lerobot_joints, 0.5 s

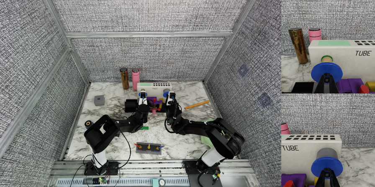R joints 38 93 38 51 40 4, 402 -130 205, 100 -3 -5, -3 -100 0, 8. L joints -46 104 50 48 -45 -4, 408 46 203, 100 -3 -6, -3 -100 0, 8. Camera -118 64 887, 63 0 -78, -1 -100 -1
{"right_j1.pos": 37.7, "right_j2.pos": 92.9, "right_j3.pos": 37.6, "right_j4.pos": 50.6, "right_j5.pos": 39.6, "right_j6.pos": 3.5, "right_grip.pos": 9, "left_j1.pos": -46.3, "left_j2.pos": 103.8, "left_j3.pos": 50.3, "left_j4.pos": 48.5, "left_j5.pos": -44.8, "left_j6.pos": -3.6, "left_grip.pos": 9}

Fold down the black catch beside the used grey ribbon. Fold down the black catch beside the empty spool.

{"right_j1.pos": 38.1, "right_j2.pos": 101.8, "right_j3.pos": 34.0, "right_j4.pos": 74.1, "right_j5.pos": 40.5, "right_j6.pos": -3.1, "right_grip.pos": 0, "left_j1.pos": -46.7, "left_j2.pos": 111.2, "left_j3.pos": 47.0, "left_j4.pos": 71.3, "left_j5.pos": -45.6, "left_j6.pos": 5.0, "left_grip.pos": 0}
